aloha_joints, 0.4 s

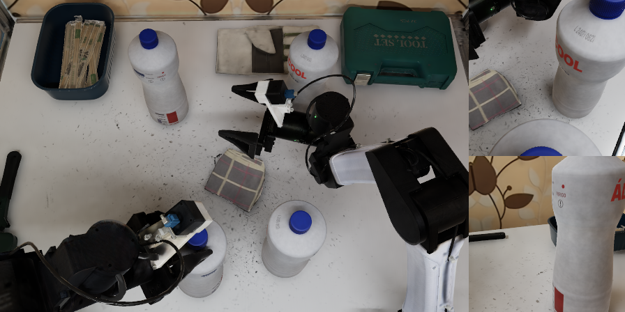R joints 23 124 57 70 -53 3, 400 8 146, 24 97 3, 97 -24 -2, 90. L joints -65 48 53 -43 -4 -3, 134 59 253, 40 -69 -61, -86 -51 0, 40. Camera -1 -2 854, 40 1 -92, 0 -100 -1
[-1.129, 0.839, 0.919, -0.746, -0.078, -0.059, 0.45, 0.393, 2.165, 0.988, 1.216, -0.926, 0.051, 1.00]

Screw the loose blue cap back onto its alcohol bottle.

[-1.128, 0.850, 0.921, -0.763, -0.075, -0.061, 0.76, 0.393, 2.165, 0.988, 1.216, -0.926, 0.051, 1.00]
